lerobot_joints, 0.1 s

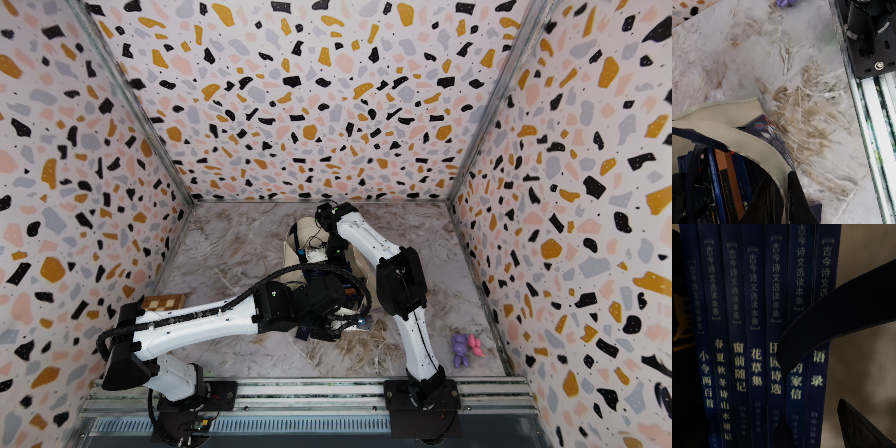R joints 32 126 114 -82 -16 -68, 323 -49 115, -20 19 -96, 97 18 -17, 83. L joints -71 91 80 -43 0 33, 135 -93 207, 19 -56 -80, -94 14 -32, 8. Camera -122 -67 895, 64 -1 -77, 0 -100 0
{"right_j1.pos": 31.5, "right_j2.pos": 126.1, "right_j3.pos": 113.6, "right_j4.pos": -82.0, "right_j5.pos": -15.8, "right_j6.pos": -67.6, "right_grip.pos": 89, "left_j1.pos": -71.2, "left_j2.pos": 91.0, "left_j3.pos": 79.9, "left_j4.pos": -42.6, "left_j5.pos": 0.0, "left_j6.pos": 32.7, "left_grip.pos": 9}

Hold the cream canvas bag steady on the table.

{"right_j1.pos": 31.7, "right_j2.pos": 124.7, "right_j3.pos": 111.1, "right_j4.pos": -82.2, "right_j5.pos": -17.3, "right_j6.pos": -67.2, "right_grip.pos": 90, "left_j1.pos": -71.2, "left_j2.pos": 91.0, "left_j3.pos": 79.9, "left_j4.pos": -42.6, "left_j5.pos": 0.0, "left_j6.pos": 32.7, "left_grip.pos": 0}
